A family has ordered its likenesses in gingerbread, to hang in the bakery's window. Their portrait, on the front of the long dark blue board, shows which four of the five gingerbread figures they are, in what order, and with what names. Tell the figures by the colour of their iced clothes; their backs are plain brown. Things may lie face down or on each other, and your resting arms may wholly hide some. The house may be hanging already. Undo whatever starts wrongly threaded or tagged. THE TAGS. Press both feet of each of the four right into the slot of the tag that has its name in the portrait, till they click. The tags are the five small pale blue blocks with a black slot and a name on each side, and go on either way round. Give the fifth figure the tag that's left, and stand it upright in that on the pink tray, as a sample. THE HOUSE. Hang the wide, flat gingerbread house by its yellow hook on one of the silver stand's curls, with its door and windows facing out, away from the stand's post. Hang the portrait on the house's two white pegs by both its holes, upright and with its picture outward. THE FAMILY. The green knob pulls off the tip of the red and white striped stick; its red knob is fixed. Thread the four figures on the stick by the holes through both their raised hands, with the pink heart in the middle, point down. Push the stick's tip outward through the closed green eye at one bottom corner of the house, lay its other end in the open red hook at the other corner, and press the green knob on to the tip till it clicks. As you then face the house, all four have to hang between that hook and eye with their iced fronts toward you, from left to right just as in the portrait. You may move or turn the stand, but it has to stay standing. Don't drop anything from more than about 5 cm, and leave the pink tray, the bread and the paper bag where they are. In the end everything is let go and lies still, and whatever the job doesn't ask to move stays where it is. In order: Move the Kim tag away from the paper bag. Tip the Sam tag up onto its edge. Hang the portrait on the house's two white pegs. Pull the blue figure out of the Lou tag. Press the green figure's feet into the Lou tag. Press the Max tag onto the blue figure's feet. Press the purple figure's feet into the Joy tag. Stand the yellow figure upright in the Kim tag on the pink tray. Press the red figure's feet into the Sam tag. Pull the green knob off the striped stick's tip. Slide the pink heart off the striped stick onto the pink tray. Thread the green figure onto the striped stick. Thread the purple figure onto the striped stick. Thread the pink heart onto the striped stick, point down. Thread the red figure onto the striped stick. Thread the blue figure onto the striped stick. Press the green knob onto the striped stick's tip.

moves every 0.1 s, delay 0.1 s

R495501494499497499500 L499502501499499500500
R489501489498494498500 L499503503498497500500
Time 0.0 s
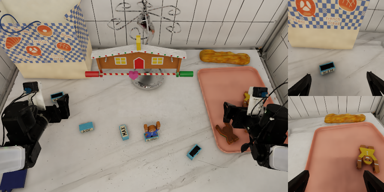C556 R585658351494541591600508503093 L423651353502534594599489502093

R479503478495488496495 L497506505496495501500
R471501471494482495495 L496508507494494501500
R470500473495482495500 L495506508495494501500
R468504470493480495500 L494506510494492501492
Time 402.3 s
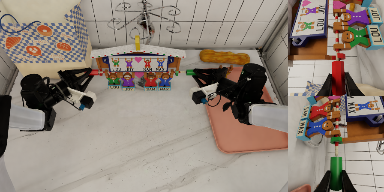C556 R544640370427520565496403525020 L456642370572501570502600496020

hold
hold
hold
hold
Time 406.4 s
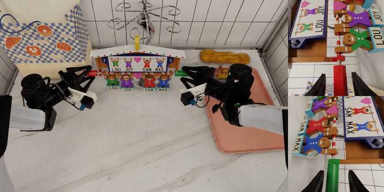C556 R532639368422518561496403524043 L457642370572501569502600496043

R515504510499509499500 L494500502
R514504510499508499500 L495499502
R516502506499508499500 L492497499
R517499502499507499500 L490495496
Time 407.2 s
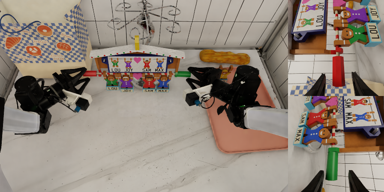C556 R540637367427519566497403525043 L451641367570503572502600494043

R513487481 L489486481501503500500
R509494482497498500500 L492490484500504499500
R508497484496498500500 L494494485499504499500
R508496484497498500500 L492494486499503499500
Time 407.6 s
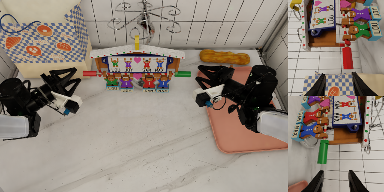C556 R545632362427518566497403523043 L446637362570502571502600496043

R507494485 L493492487
R505495487 L496492488
R504497488 L497493489
R504497489 L497495490
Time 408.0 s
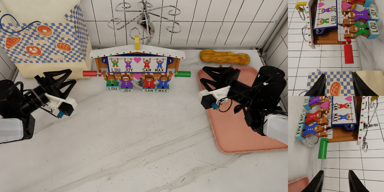C556 R548629360427518566497403523043 L443635360570501571502600496043

R504497488 L496495491
R504496488 L496495491
R502498490 L498496493
R501499492 L500497494
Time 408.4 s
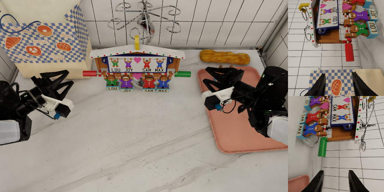C556 R549628358427518566497403523043 L442634358571501571502600496043

R499502494 L501498496
R499502494 L501498496
R499501495 L501498496
R499501495 L501498496
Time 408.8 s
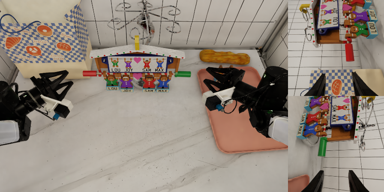C556 R549628357427518566497403524043 L442634357571502570502600496043

R500500496 L501498497
R500500497 L501499498
L500500499
hold
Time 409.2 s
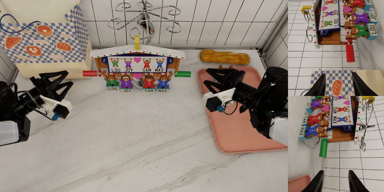C556 R549628356426519565497403525043 L442633357572501570502600496043

hold
hold
hold
hold
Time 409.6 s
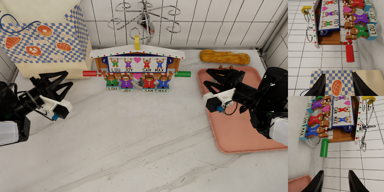C556 R549628356426519565497403525043 L442633356572501570503600495043

hold
hold
hold
hold
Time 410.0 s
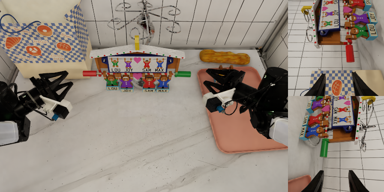C556 R549628356426519565497403525043 L442634356572501570503600495043

hold
hold
hold
hold
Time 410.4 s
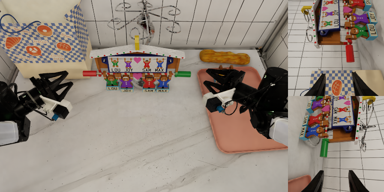C556 R549628356426519565497403525043 L442634356572501570503600495043

done
